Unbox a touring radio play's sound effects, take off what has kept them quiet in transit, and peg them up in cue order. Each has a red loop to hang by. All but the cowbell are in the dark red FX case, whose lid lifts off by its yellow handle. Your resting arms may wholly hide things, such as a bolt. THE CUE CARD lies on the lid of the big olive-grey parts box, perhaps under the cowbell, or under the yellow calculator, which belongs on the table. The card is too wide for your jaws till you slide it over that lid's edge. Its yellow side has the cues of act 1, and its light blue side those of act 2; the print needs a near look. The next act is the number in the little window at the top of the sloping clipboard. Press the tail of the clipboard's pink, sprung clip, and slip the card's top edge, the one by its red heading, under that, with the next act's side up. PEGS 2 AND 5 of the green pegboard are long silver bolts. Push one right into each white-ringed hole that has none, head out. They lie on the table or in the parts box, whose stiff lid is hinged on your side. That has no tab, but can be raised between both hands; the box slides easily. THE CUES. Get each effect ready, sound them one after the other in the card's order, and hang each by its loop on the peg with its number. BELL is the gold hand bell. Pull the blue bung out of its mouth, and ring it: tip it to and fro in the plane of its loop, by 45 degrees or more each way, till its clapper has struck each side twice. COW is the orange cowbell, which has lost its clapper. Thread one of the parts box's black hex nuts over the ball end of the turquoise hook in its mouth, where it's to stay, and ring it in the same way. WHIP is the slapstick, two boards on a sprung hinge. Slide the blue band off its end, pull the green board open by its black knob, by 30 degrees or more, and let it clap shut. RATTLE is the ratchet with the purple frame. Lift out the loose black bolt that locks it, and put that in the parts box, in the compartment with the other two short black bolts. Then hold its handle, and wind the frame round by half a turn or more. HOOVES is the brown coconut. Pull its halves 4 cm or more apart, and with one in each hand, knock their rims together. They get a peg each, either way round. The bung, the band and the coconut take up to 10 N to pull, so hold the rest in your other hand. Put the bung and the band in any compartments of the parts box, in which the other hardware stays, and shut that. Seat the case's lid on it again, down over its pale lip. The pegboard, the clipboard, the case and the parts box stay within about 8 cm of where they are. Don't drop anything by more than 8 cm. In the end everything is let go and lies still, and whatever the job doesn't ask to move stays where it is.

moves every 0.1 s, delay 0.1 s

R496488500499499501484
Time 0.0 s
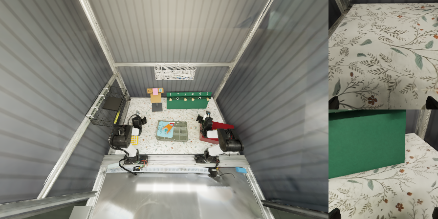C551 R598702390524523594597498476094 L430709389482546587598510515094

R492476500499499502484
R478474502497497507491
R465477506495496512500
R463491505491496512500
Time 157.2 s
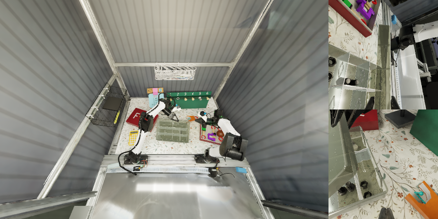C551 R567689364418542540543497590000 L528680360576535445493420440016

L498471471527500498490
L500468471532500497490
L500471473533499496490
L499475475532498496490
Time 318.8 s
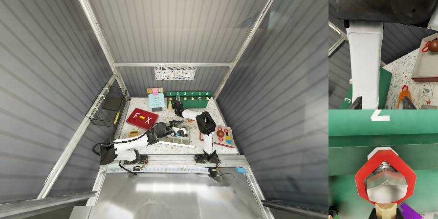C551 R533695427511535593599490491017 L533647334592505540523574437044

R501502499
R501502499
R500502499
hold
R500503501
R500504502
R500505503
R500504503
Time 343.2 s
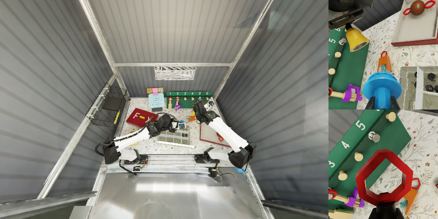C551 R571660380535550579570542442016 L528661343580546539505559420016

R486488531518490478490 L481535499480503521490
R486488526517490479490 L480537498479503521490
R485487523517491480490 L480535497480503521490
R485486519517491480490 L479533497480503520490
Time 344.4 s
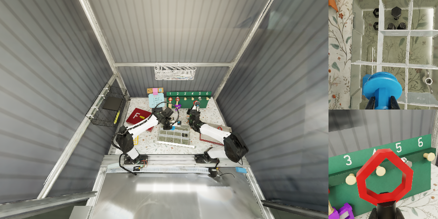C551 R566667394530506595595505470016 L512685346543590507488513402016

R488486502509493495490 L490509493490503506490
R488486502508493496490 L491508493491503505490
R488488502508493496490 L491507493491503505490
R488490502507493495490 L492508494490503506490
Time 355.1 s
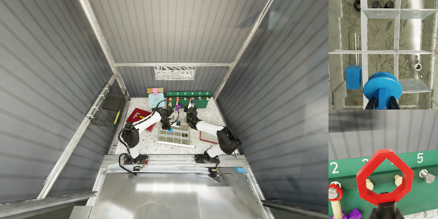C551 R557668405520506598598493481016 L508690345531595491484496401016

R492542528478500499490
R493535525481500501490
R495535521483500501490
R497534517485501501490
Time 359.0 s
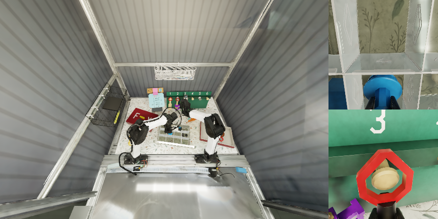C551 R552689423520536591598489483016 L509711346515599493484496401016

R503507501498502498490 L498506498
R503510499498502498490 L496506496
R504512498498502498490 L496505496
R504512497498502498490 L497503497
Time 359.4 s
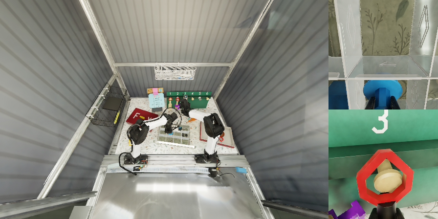C551 R552690424520537591598488483016 L509712347515599494484496401016

R504512497499502498490 L498501498
R504512498499502498490
R504512499499502498490
R504512499499502498490
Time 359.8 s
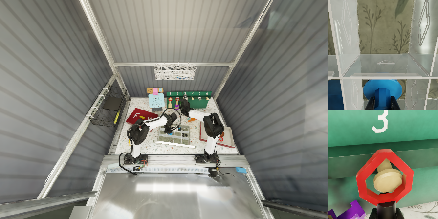C551 R552690424520536591598488483016 L509712346514599494485496401016

R504512502499503498490
R504512504499503497490
R504512507501504497490
R504511510502504497490
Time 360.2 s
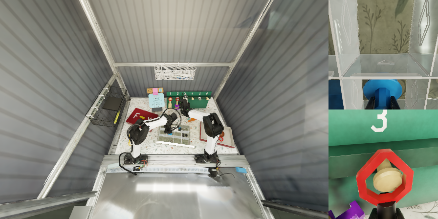C551 R552691425523535591597487481016 L509712346514599494485496401016

R501507507502502498490
R501502506505501498490
R501501506507501498490
R501502507508502498490
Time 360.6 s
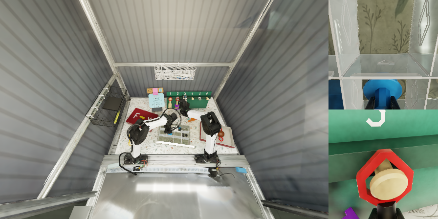C551 R553693428525532592597488478016 L509712346514599494485496401016

R501505505511501498490
R502506503515501497490
R503507499511501497490
R504505498507501497490
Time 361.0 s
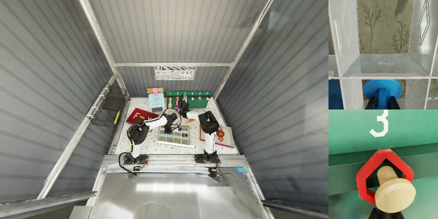C551 R552694431525522594597491477016 L509712346514599494485496401016

R503499497504501498490
R503499496502501498490
R504504495
R504506494499501497490
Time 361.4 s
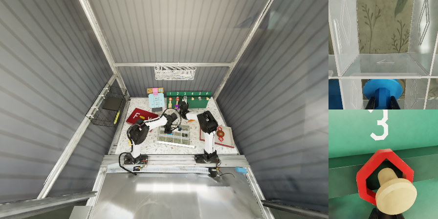C551 R552693432525517595597492476016 L509712346514599494485496401016

R503506494498501497490
R502504496
hold
hold
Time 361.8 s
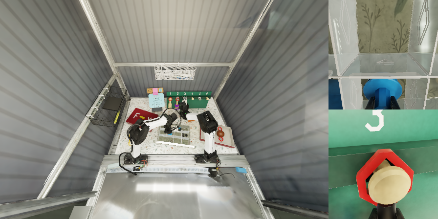C551 R553695431526517595596490475016 L509712346514599494485496401016

hold
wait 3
R500499500500500501522 L500500500500500499514
R500499500500500501522 L500500500500500499512
R500499500500500501518 L501500500501500499510
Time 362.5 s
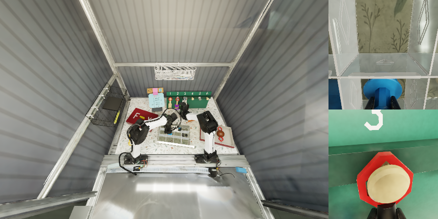C551 R553695431527517595596489475028 L508713346514599494485496401022

L502498501
L502498501
L502497503
L502497502
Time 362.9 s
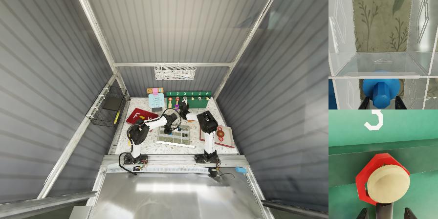C551 R553695431527517595596489475037 L508713346514599493485496401027

L502498502
R497496488500493500500 L501487501
R494494477500487500500 L501474500
R496490467501482500500 L499461500
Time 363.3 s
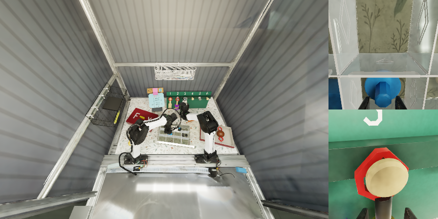C551 R554697427523520595597488479037 L508711346514599494485496401027

R496481467504479501500 L498453501
R506482469501483503500 L491455499
R515486471497488503500 L485460496498500503500
R513491481496492503500 L485473495497500504500
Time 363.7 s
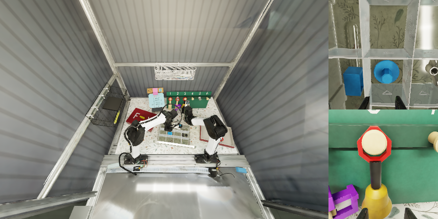C551 R557693415509522597599491493037 L509697347517598497485499401027

R517501480490495502500 L484477497497500503500
R521512477484497502500 L483479498498500503500
R522517477483499502500 L486480499
R525517474481500503500 L491484500
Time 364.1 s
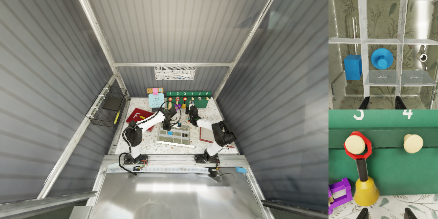C551 R563690409507528596600493495037 L506692346515599495485497401027

R526520472480500503500 L494490500
R525522473480500503500 L495495500
R526522471479500503540 L496496501
R526522469478499503540 L497496502
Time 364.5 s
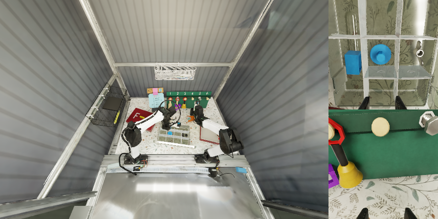C551 R573690401508542591600495493046 L505690346515599495485497401027

R525521470479499503534 L497496502
R526517470479499504515 L498496502
R525515470479499504508 L499497502
R524512472480499504500
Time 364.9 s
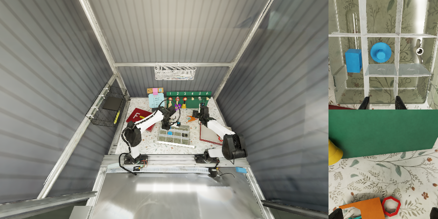C551 R583695391510558581599497490090 L504689346515599495485497401027

R525507472480499504500
R525506471480498504500
R524506471480497504500
R524507469480497504500
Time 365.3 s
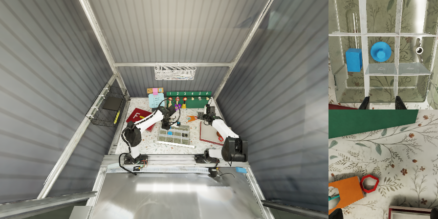C551 R594697382512572568599498485090 L504689346514599494485497401027

R524508468479497505500
R523507469480497505500
R524508469480496505500
R523512467478496506500
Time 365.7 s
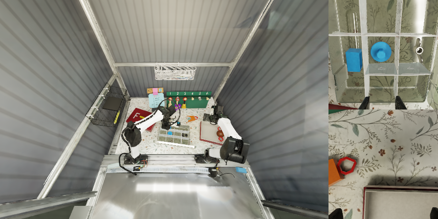C551 R605696372512582555598499481090 L504689346514599495485497401027

R522513468478496507500
R522512467478496507500
R523511467478496507500
R522510467479496507500
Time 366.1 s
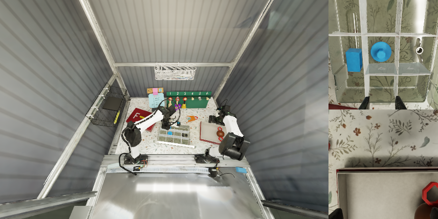C551 R615698363510591539598498478090 L504689346514599495485497401027

R520510468479496508500
R517509469480496508500
R514509472482497508500
R511508475484497507500
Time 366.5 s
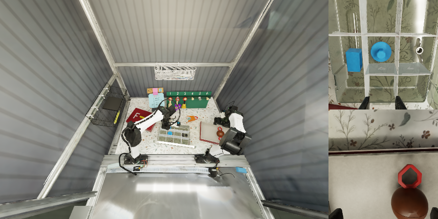C551 R625699354507597523597499477090 L504689346514599495485497401027

R505507480487496506500
R504506483488497506500
R504505485489497505500
R504505486490498505500
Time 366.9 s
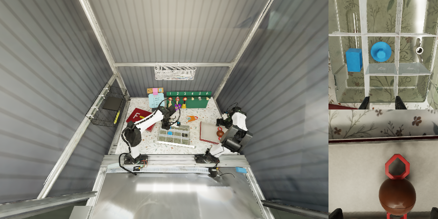C551 R629699350506599516597498477090 L504689346514599495485497401027

R503506486490498505500
R503505487491498506500
R503505488491498506500
R503505488491498506500
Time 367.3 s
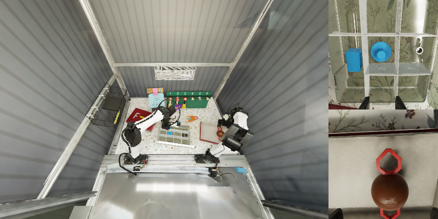C551 R631699348505599511597498477090 L504689346514599495485497401027

R500505489492498506500
R497505491493498505500
R496505492494498505500
R495505493494498505500
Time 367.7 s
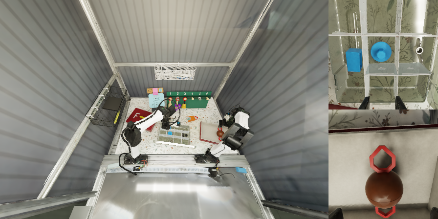C551 R633699346505599509597497476090 L504689346514599495485497401027

R495505494495497505500
R495505494495498506500
R495504495496498505500
R496502496497499504500
